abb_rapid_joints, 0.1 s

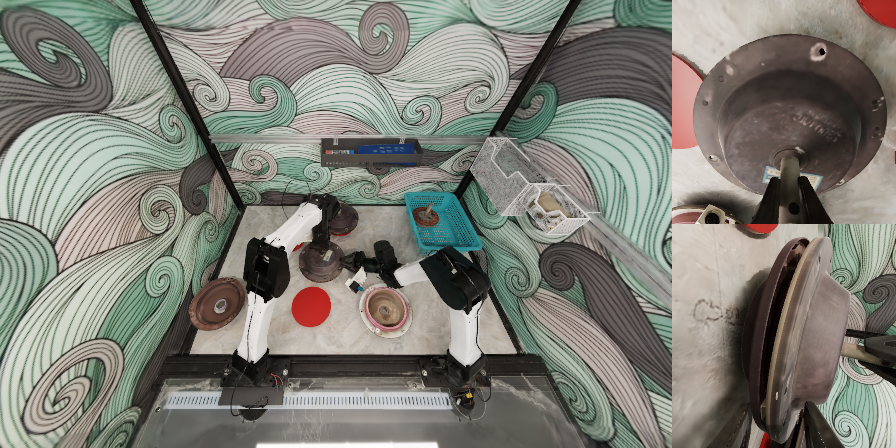R joints 29 120 51 42 -38 -108, 363 25 56, 30 88 -36, 11 35 93, 35. L joints -26 128 119 -83 0 -111, 382 117 122, -2 2 -100, 99 -10 -2, 15. Camera -55 60 795, 65 0 -76, 0 -100 0
T_ROB_R: MoveAbsJ [29.4,120.4,51.2,41.6,-38.0,-108.3], vmax, fine, tool0;
T_ROB_R: g_MoveTo 34.7;
T_ROB_L: MoveAbsJ [-26.5,127.6,119.5,-83.4,-0.4,-110.9], vmax, fine, tool0;
T_ROB_L: g_MoveTo 15.0;

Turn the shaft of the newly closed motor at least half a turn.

T_ROB_R: g_MoveTo 34.3;
T_ROB_L: MoveAbsJ [-26.6,127.3,119.1,-82.3,-0.4,-110.5], vmax, fine, tool0;
T_ROB_L: g_MoveTo 0.0;
